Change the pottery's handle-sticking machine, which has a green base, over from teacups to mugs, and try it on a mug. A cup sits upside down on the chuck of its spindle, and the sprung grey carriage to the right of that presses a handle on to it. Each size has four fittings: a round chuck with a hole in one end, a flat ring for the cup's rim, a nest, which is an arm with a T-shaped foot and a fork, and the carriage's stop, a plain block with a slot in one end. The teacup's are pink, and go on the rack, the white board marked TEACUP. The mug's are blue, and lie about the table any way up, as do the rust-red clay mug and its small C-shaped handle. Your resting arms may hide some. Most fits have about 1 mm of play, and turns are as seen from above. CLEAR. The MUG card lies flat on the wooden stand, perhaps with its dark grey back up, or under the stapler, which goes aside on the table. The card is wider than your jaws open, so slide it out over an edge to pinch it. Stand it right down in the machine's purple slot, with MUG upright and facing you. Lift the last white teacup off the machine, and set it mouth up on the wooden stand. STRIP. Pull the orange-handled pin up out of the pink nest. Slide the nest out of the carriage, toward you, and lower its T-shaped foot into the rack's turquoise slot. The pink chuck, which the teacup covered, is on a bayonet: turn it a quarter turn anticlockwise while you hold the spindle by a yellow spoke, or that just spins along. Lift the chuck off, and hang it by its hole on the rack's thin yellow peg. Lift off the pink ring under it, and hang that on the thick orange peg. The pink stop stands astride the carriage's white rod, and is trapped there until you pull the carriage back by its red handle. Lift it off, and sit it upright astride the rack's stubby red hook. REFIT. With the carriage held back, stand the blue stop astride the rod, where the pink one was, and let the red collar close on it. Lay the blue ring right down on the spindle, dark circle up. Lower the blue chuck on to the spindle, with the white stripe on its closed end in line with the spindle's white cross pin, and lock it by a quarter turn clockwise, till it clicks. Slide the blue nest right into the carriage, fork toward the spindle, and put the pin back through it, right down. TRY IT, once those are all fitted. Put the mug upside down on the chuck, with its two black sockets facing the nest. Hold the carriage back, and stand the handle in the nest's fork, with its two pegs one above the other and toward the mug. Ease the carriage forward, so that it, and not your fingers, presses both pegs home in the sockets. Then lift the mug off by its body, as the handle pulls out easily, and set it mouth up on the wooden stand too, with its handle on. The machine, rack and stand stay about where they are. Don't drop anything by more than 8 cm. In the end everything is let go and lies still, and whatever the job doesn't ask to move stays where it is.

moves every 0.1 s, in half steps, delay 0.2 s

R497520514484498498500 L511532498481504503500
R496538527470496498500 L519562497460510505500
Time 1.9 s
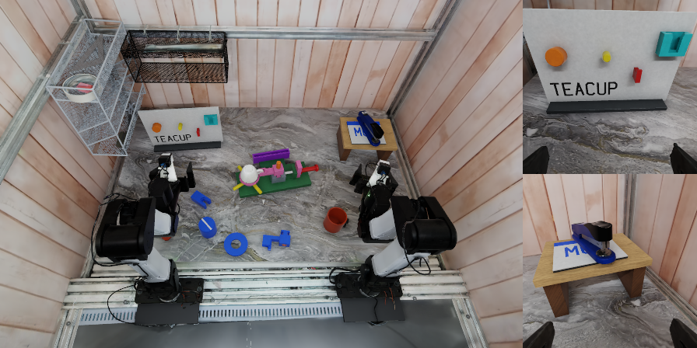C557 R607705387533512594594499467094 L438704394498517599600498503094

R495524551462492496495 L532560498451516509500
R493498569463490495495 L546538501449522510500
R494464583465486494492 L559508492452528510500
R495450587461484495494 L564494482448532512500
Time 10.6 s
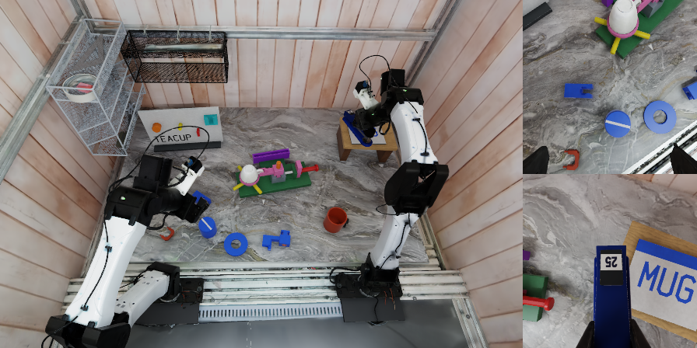C557 R588682420481587545593501537027 L464679347531582548584500445094

R408572615518488505490
R423582615519490504490
R439584604520492506490
R449580601522492507490
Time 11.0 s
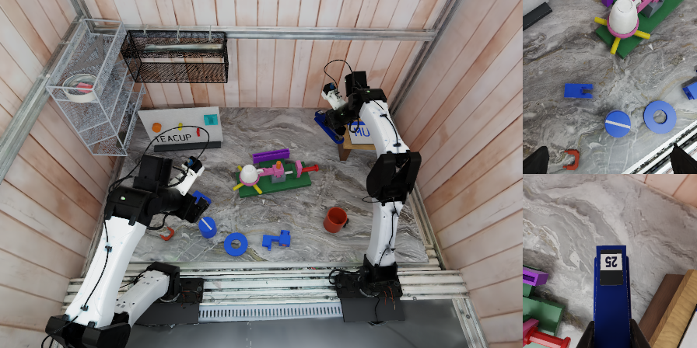C557 R568700434476588542587501549027 L464679347531582548584500445094

R462564585522494507490
R469552573522496507490
R476532547519496507490
R479516530516496506490
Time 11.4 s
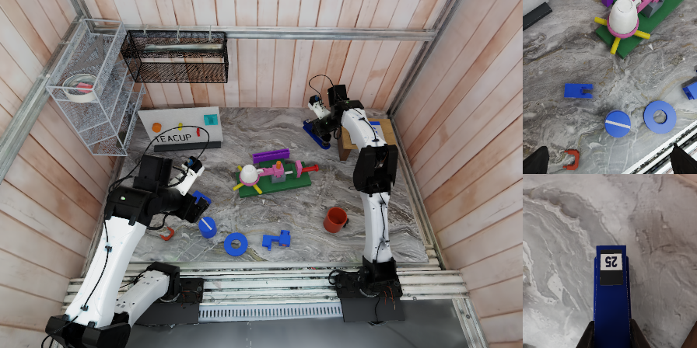C557 R564722443475588540586501550027 L464679347531582548584500445094

R480496520514496507490
R482486517513496506490
R481480515512496507490
R481480515512496507490
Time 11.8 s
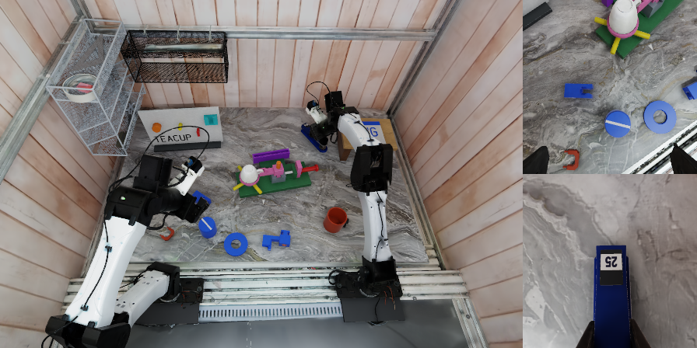C557 R564726445475588541586501550027 L464679347531582548584500445094

R482480512512496507490
R482480512511496505490
R482480509509496506490
R487476509509498506490
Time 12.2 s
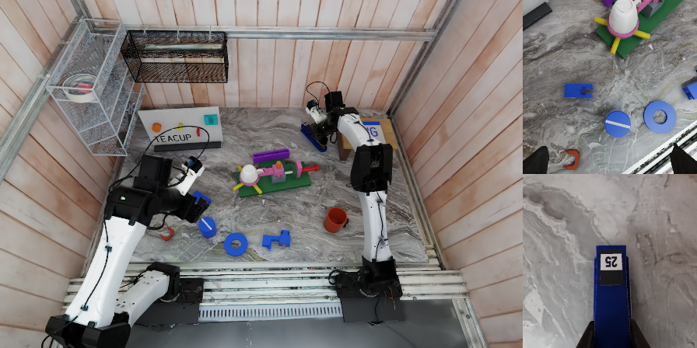C557 R563726446475587543586500551027 L464679347531582548584500445094

R490478507508498504490
R498480504
R499478503
R499476503
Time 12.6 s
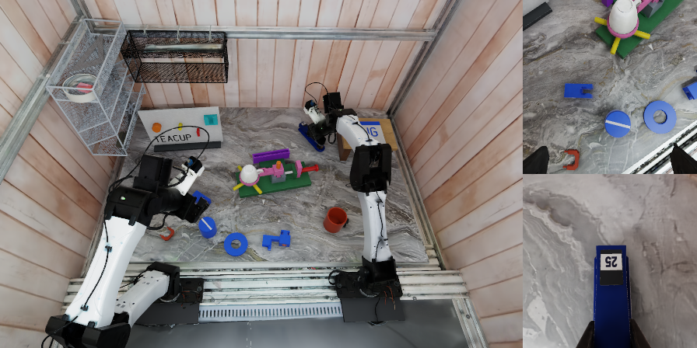C557 R561727446473585544585501552027 L464679347531582548584500445094

R501478502
R501478502
R501480502
R501482502
R501490502
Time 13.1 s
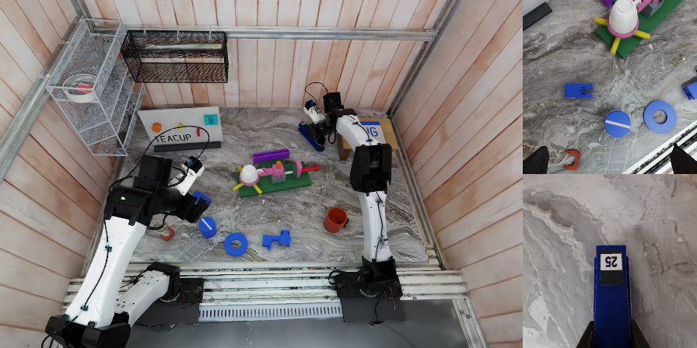C557 R561725447472585545585500552027 L464679347531582548584500445094

hold
R502506499
R502506499
R502506499
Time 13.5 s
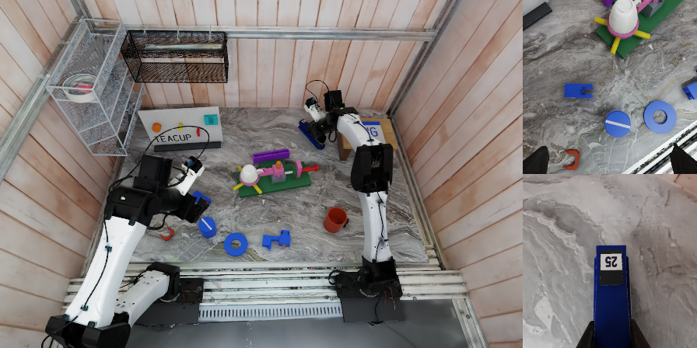C557 R561724447472584546585500552027 L464679347531582548584500445094

R502506499
R502506499
R502504499
R502506499
R500514500501502502490
R500524500504502502490
R500522500
R501512504507502503490
R499500510509502503490
R500502507507502503490
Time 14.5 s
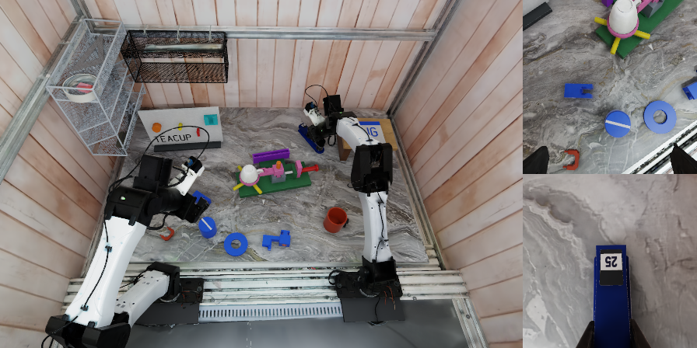C557 R561728446472584546586501551027 L464679347531582548584500445094

R502508506
R501514504
R501522502
R501526502
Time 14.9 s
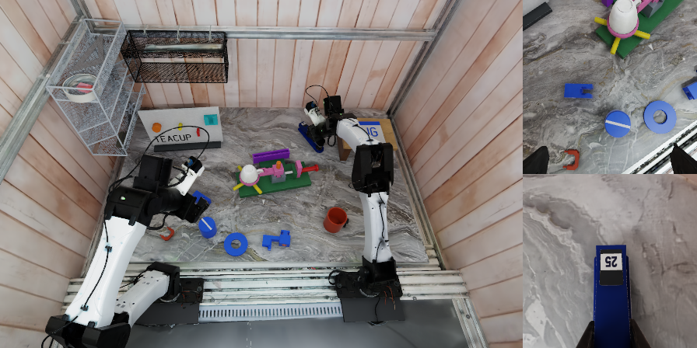C557 R561728447472583548586500551027 L464679347531582548584500445094

R500526500
R502524499
R502522499
R502522499
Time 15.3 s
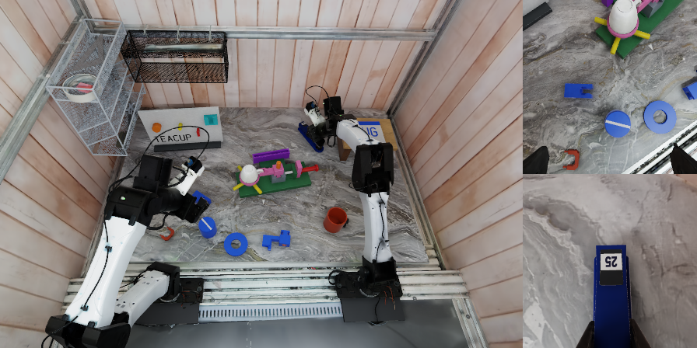C557 R561728447471582550586500550027 L464679347531582548584500445094

R502522499
R502522499
R503522498
R502520496
R502520496
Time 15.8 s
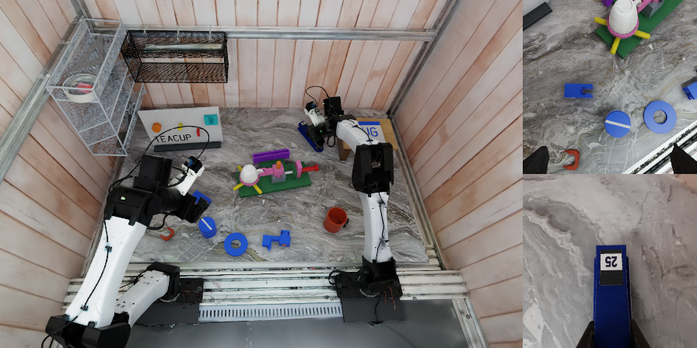C557 R561728447471582550586500550027 L464679347531582548584500445094

R502518496
R502516496
R499516496
R499516496
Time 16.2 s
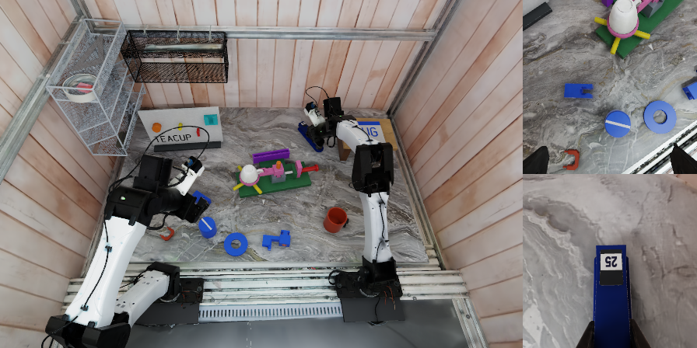C557 R561729447471581550586499551027 L464679347531582548584500445094

R499516496
R502514496
R502514496
R501514497
R499514496
R499514496
R502510496
R502510496
R502510496
R499510496
R499510496
R502510496
R502510496497500499537
R502508496499500498537
R502508496499500498530
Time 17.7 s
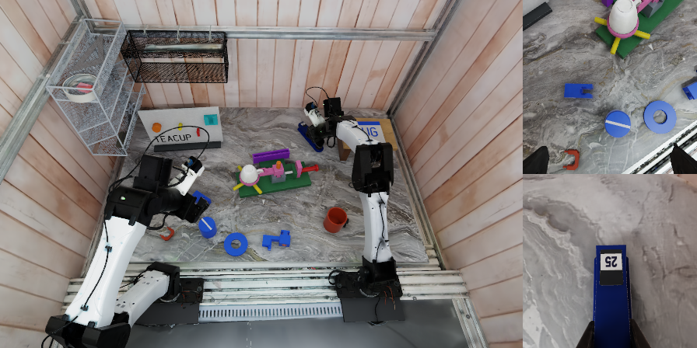C557 R561729447471581550586500551032 L464679347531582548584500445094

R502496499
R504490502
R503490501
R503490501
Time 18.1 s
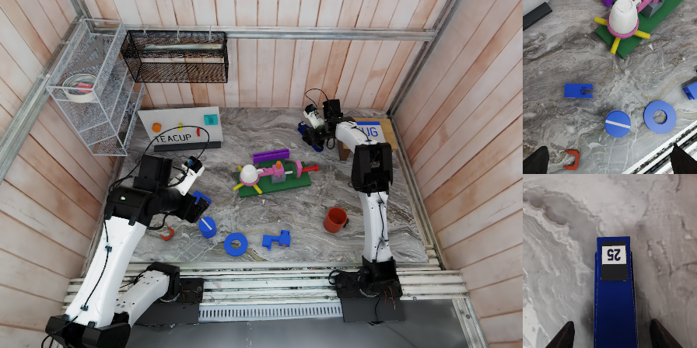C557 R561732447470582549586501551062 L464679347531582548584500445094

R509474485501500497500
R515456471499498498500
R525428450496496498500
R529392442
R540368440503490493495
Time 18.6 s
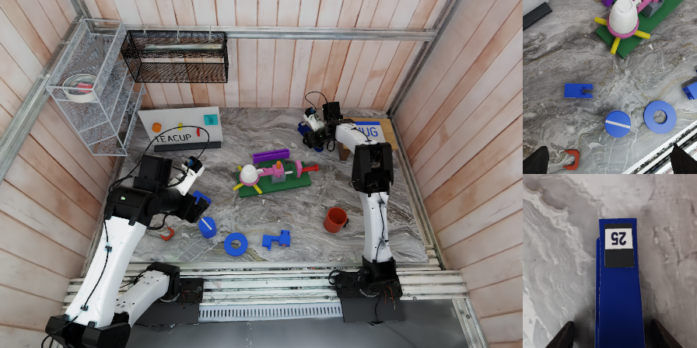C557 R561734443472584546586501551062 L464679347531582548584500445094

R544350447508482487495
R552340485520466472482
R561346513529452460484
R588356547538436441469
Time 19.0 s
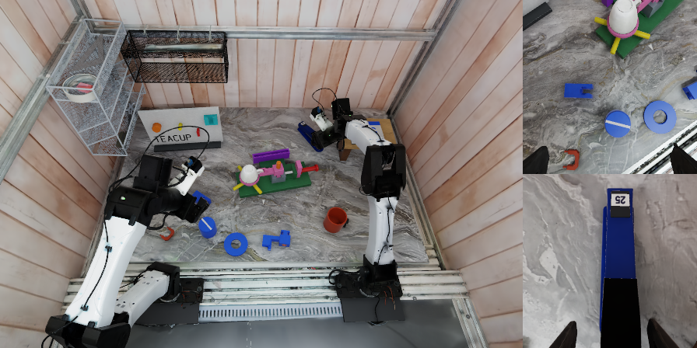C557 R569720434474587542582497557051 L464679347531582548584500445094

R614372561544428428477
R637422556536426416468
R647472545526426409479
R638508531513434415493
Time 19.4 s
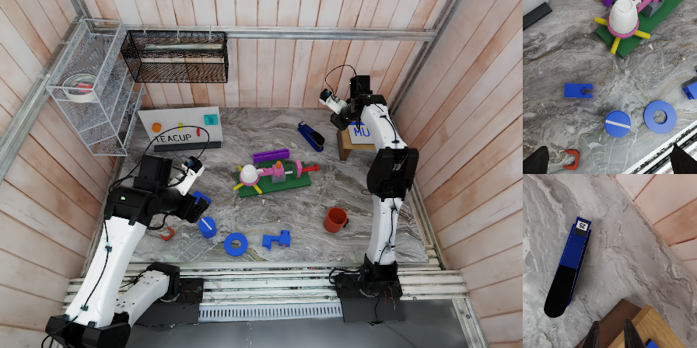C557 R582699444483582555560465571014 L464679347531582548584500445094

R626514527509442422500
R594512515505456442500
R568508505504468459500
R537494505505478475500
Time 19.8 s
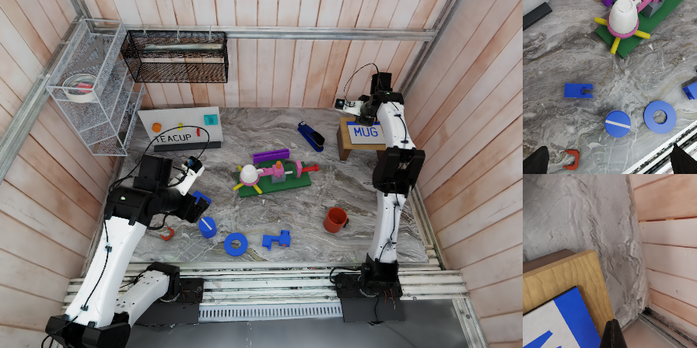C557 R607703449500582557515444581000 L464679347531582548584500445094

R516486506506486487500
R501474509507492493500
R497474509508496497500
R497474509508498497500
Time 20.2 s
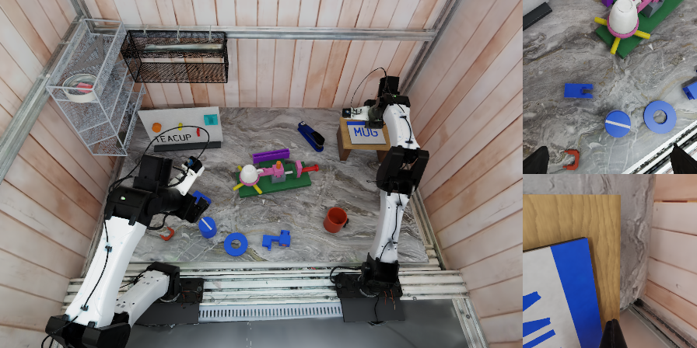C557 R612706448503583556504444583000 L464679347531582548584500445094

R497474509509498499500
R497474509507500500500
R496476508507500500500
R496478505
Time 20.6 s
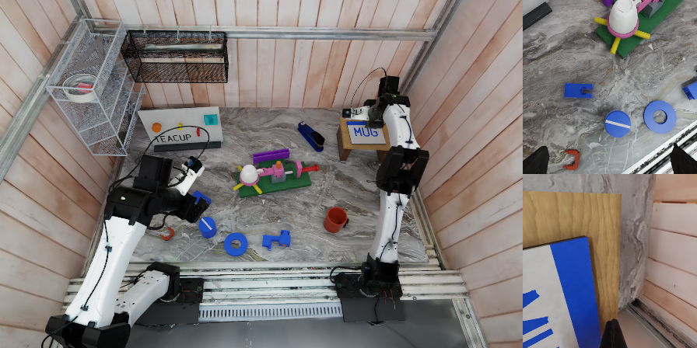C557 R613705449504582556502443582000 L464679347531582548584500445094

R497486502
R496488501
R496490501
R497490499
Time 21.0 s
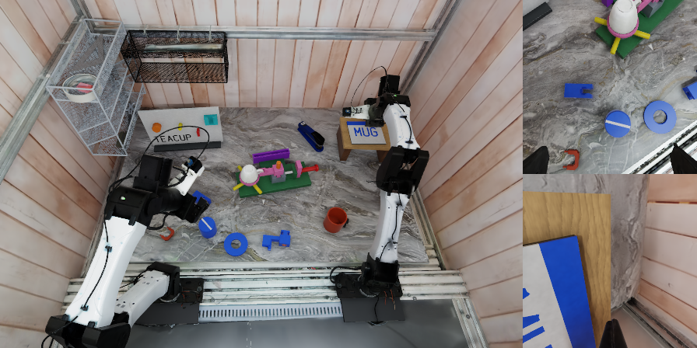C557 R613704450504582558502442582000 L464679347531582548584500445094

R499490498
R500490500
R502490499
R501490497
R501490497
R501492497
R501494497
hold
